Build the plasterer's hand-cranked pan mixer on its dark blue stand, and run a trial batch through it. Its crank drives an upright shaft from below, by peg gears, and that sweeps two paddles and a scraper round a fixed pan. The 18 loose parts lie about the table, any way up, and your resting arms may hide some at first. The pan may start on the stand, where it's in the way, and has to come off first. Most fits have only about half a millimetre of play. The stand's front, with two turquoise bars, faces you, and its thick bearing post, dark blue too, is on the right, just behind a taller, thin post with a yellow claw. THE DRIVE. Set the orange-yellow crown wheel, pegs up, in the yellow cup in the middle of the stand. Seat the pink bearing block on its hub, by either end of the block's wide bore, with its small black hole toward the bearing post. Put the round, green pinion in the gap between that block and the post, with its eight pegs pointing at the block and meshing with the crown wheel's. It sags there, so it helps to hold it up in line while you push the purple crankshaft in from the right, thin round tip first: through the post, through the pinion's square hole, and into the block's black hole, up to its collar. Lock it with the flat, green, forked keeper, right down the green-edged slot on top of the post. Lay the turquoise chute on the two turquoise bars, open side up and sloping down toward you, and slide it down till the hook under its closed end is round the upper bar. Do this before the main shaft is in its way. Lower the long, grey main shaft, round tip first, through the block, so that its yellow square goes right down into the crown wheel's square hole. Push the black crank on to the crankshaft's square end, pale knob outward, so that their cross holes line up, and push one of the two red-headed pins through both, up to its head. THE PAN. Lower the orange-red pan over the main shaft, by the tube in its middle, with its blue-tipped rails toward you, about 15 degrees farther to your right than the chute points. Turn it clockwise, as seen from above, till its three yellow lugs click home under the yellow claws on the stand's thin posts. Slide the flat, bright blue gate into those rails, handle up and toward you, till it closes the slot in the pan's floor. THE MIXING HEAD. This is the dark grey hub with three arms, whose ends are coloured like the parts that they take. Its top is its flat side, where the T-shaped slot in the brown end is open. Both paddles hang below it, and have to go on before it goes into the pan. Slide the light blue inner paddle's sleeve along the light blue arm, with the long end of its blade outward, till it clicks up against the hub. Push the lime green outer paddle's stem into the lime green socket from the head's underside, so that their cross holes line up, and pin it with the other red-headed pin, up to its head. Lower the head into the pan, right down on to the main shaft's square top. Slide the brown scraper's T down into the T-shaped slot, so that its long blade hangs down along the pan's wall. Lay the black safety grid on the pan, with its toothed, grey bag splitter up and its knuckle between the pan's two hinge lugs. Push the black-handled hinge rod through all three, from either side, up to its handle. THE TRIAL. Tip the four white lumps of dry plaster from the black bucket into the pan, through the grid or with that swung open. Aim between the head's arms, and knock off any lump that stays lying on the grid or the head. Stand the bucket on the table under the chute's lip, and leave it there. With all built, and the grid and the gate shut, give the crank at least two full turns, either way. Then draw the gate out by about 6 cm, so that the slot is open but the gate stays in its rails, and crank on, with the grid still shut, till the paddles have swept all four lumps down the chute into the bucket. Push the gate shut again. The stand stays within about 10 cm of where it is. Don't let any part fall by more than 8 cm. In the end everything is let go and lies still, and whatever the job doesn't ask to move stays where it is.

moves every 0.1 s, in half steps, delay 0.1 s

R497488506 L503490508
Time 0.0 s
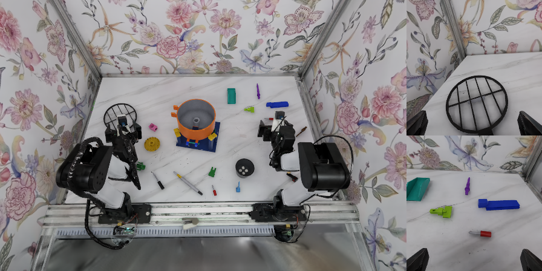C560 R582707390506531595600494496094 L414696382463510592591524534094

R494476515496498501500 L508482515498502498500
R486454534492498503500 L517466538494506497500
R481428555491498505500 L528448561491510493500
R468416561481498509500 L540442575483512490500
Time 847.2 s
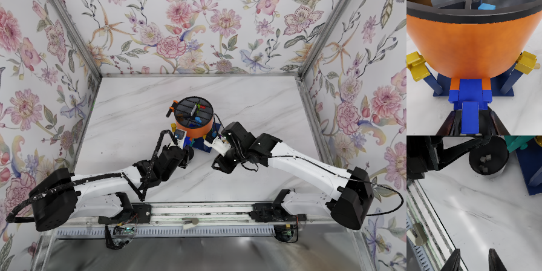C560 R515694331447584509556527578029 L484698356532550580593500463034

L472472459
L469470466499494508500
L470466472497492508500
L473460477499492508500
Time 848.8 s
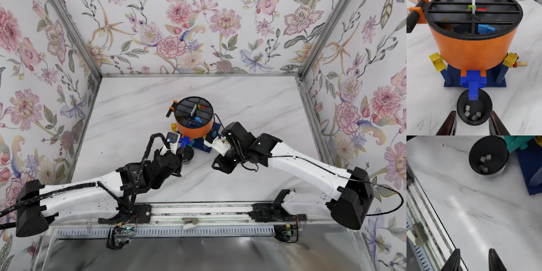C560 R515694331447584509556527578029 L479686346530550581593502464034

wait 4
L500516488
L501534476
L504574469
L502614471
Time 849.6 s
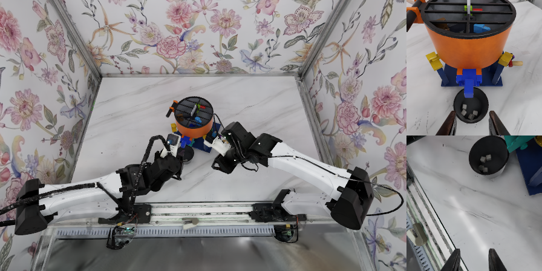C560 R515694331447584509556527578029 L480687344532549581593500462034

L500638482502494500500
L499638490505494495500
L496610503509494489500
L497578510510494481500
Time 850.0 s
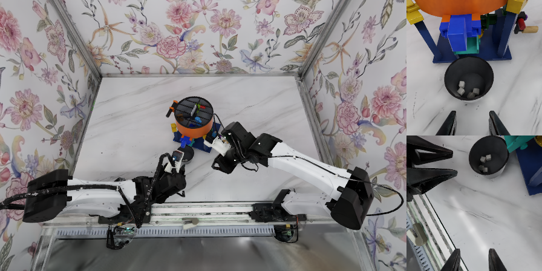C560 R515694331447584509556527578029 L478711339528554580592508462034

L507536519511496474500
L507522521509498479500
L507508523508498483500
L505504520506502487500
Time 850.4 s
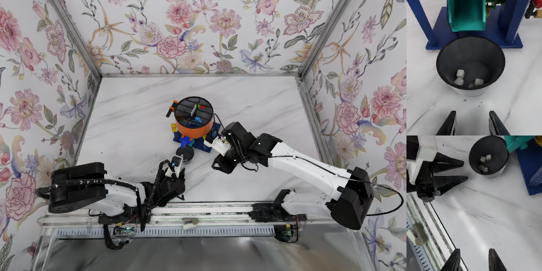C560 R515694331447584509556527578029 L478720341529549582593504465034

L502504516505504493500
L500506512
L502508512
L499512510498506502500
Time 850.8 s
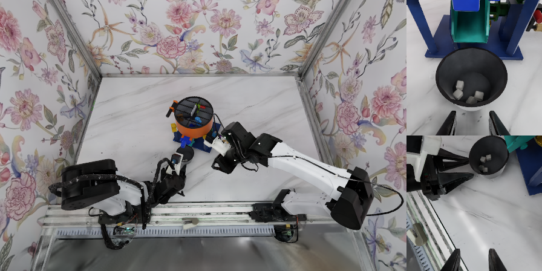C560 R515694331447584509556527578029 L480720344530545584594500466034

L499512510496506503500
L503512510496506503500
L505510509498506502500
L508510511498506502500
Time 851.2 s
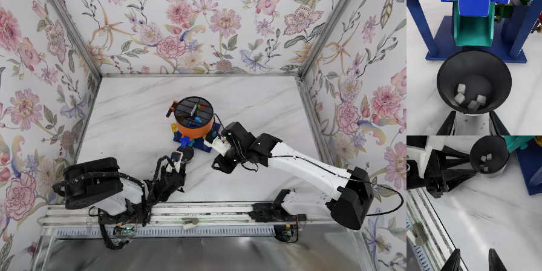C560 R515694331447584509556527578029 L479720346530545584594500466034

L507506507498506502500
L506504503
L504504499
L504504499
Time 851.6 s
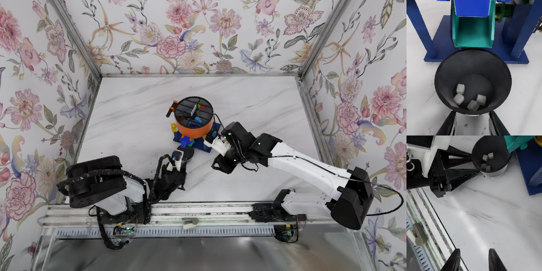C560 R515694331447584509556527578029 L480720348530546584594501466034

L502506500
L502506500
L502504500
L502504498
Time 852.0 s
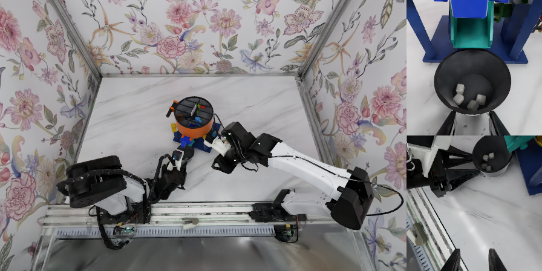C560 R515694331447584509556527578029 L480720348531546583594501465034

L500504498
L498506498
L496504499
L496504499
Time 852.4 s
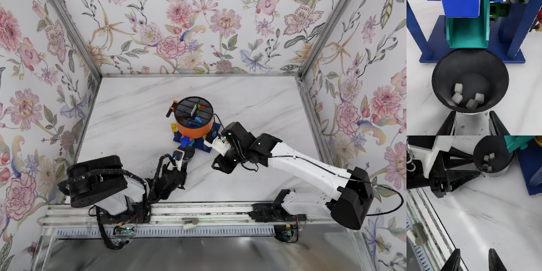C560 R515694331447584509556527578029 L481721348532546582593501463034

L496502499
L496502499
L496502499
L494502501
L496502499
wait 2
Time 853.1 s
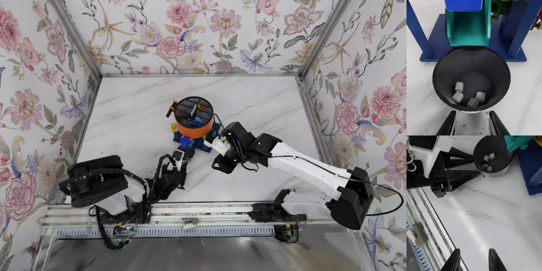C560 R515694331447584509556527578029 L480721348532547582593501463034

hold
R510488511505502507500 L492500483
R521474521510504515500 L483500464502498498500
R537452537518508526500 L481482464
R545432549527508535500 L482464474502494500500
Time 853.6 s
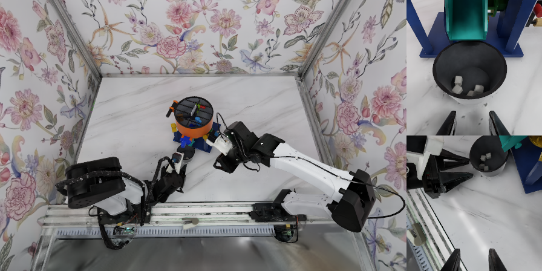C560 R518693333445583511558528577029 L480721344534546582592501461034

R545422553532506540500 L482448486500490502500
R541420551534502540500 L480450486499492508500
R539420551534500540500 L483446490498494512500
R537418550536498540500 L481442492498494514500
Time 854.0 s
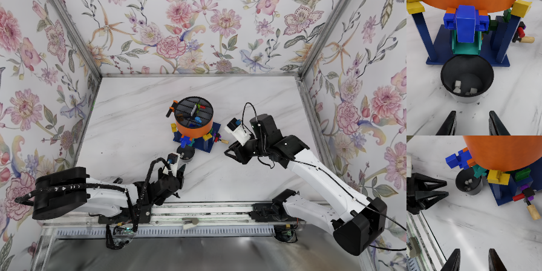C560 R527683342434570528561529574029 L479711341536543583593495463034

R532422544533496538500 L481440492496496517500
R527424537533496536500 L483438492496496517500
R516436526530492530500 L483452494496496517500
R509446519525492525500 L483464494498496514500
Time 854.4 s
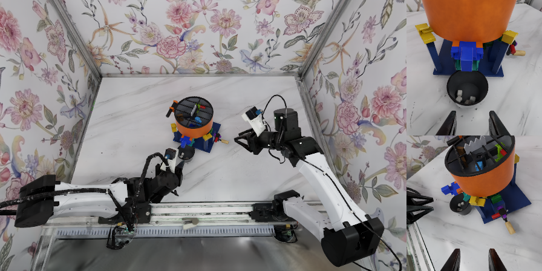C560 R535674351426553540561530573029 L479699340535543583593495463034

R499460508520490515500 L483484496498496512500
R494470503515490510500 L488490498499498510500
R494478499513492506500 L492490499501498506500
R496482501511494505500 L496486501
